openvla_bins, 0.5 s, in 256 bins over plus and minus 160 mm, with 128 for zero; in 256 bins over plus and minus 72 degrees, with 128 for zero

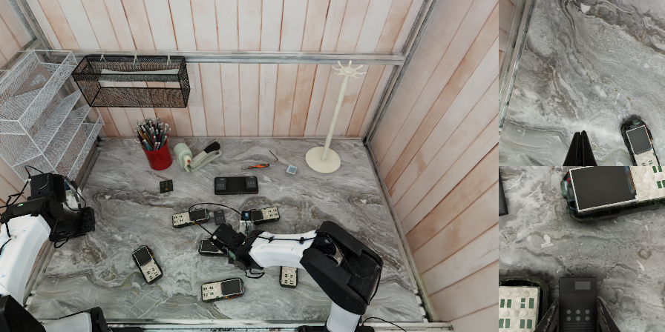R -7 260 892, 2 18 98, 100 0 -2, 35. L -461 174 802, -11 32 94, 95 -23 19, 0. Camera 870, 0 -64 -77

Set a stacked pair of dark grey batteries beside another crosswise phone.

128 128 128 128 128 128 80 128 128 128 128 128 128 0
